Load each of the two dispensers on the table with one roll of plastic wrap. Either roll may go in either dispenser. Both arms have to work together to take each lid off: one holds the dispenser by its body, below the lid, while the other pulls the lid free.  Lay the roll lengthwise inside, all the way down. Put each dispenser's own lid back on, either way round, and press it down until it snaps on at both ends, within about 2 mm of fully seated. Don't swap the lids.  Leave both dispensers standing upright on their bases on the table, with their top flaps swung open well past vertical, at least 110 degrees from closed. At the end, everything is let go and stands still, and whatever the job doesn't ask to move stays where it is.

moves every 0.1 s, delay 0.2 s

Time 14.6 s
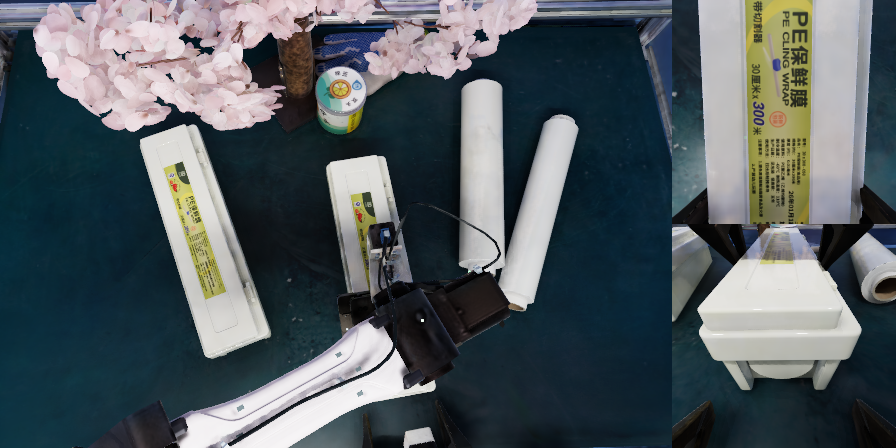C572 R525685239484530594599501517096 L518674274494593537599500515086

R500498501
hold
hold
hold
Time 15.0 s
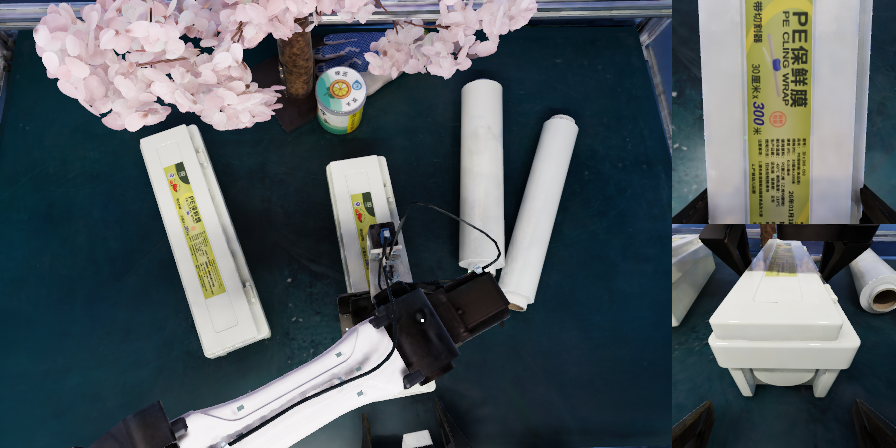C572 R524683239484527595599499517096 L518674274494593537599500515086

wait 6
R498502503
R494503507501500500500
R493503512502500500500
R492501514503499501500
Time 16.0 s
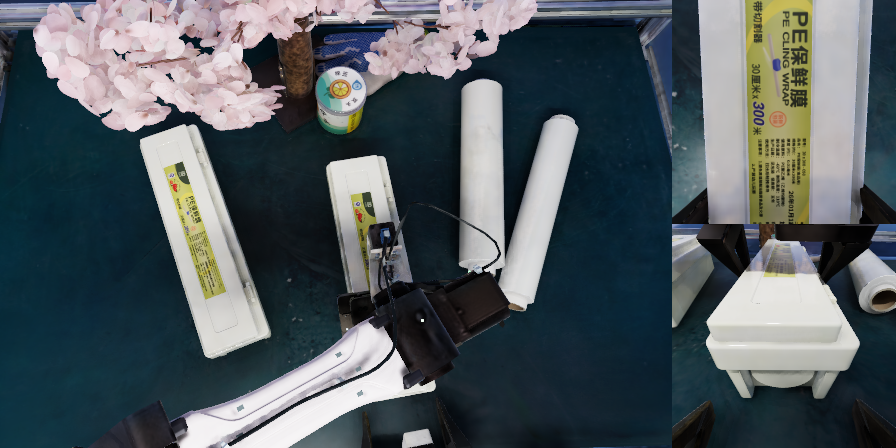C572 R524683240485527595599499516096 L518674274494593537599500515086

R491499513504498501500
R489497511503497503500
R487494508503497504500
R487492508502498505500
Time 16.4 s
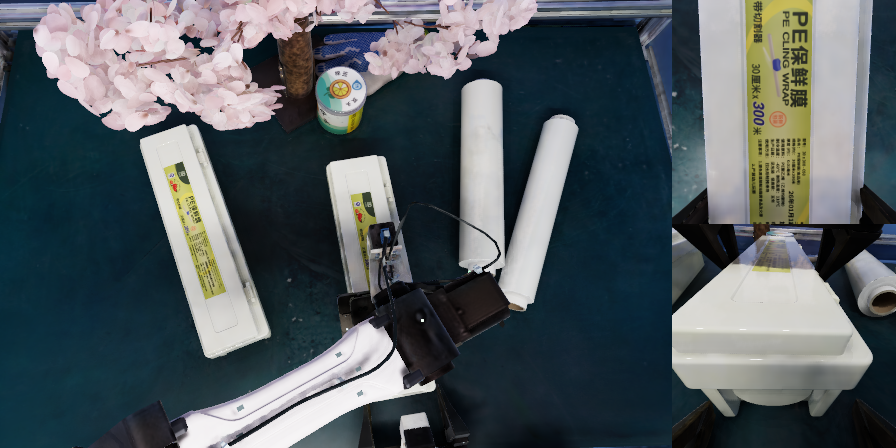C572 R525686245487526596599495515096 L518674274494593537599500515086

R488492507502498505500
R491492506501498504500
R492492504501498504500
R492492504501498504500
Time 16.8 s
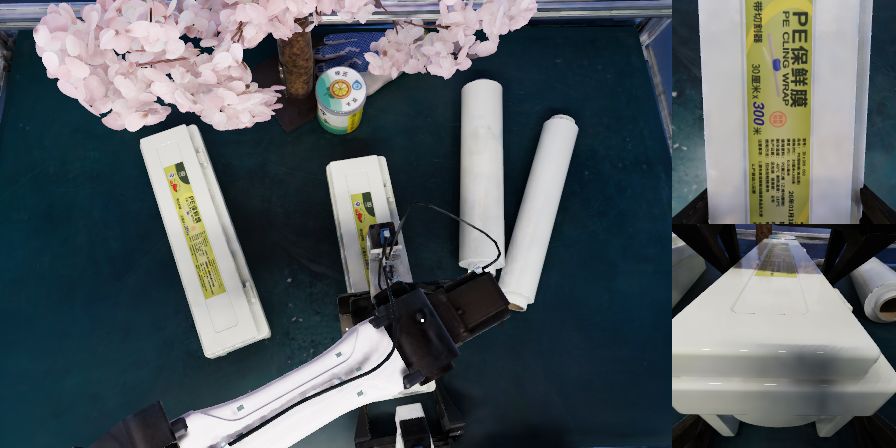C572 R524686247486524596599495516096 L518674274494593537599500515086

R492493502501499505500
R492494501501499505500
R493494500500499505500
R494494500500499504500
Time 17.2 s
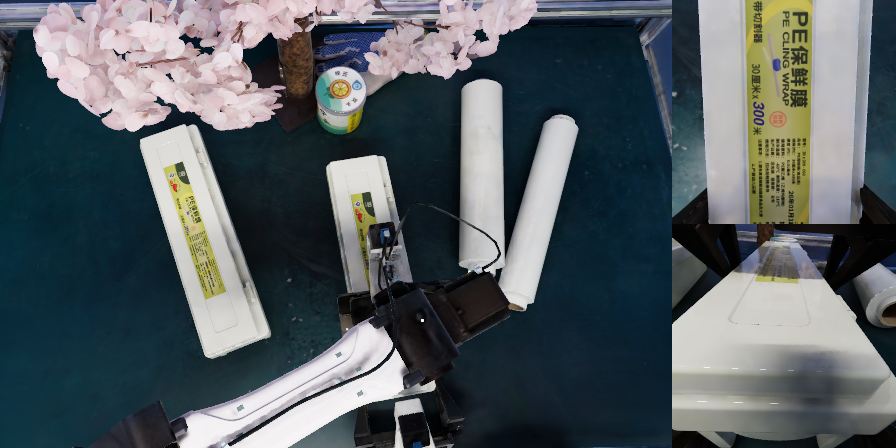C572 R524685249485523596599495516096 L518674274494593537599500515086

R496495500500499504500
R496495499500499504500
R496495499500500504500
R496496499
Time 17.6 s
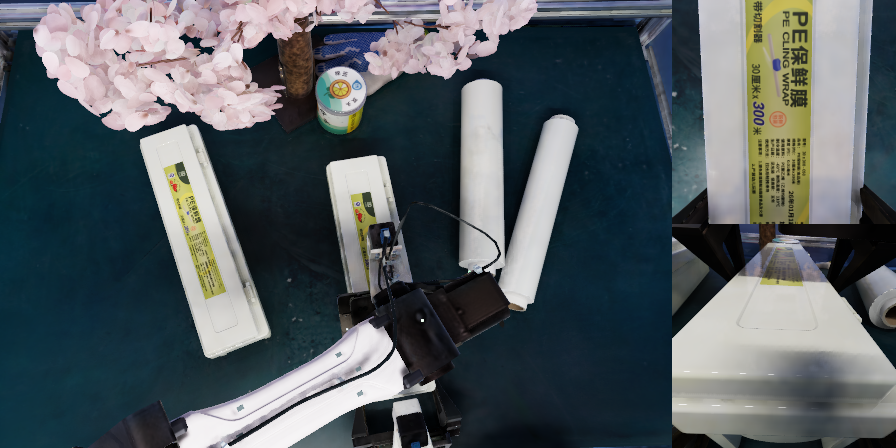C572 R523685249485523596598495517096 L518674274494593537599500515086

R497497500
R498498500
R498498500
R498499500
